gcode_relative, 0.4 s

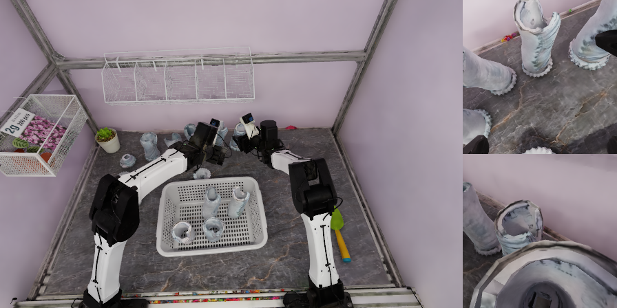R 609 -104 129, 74 58 -34, 61 -79 -2, 56. L 512 18 157, 72 -15 -68, -34 -93 -15, 89. Camera -116 -50 876, 64 -1 -77, -3 -100 -1

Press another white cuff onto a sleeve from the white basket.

T1 G91 G1 X15.7 Y3.8 Z-4.1 A0.6 B-0.3 C-0.4 S15.3
T2 G91 G1 X-20.6 Y1.6 Z-27.7 A0.6 B11.8 C7.4 S88.7
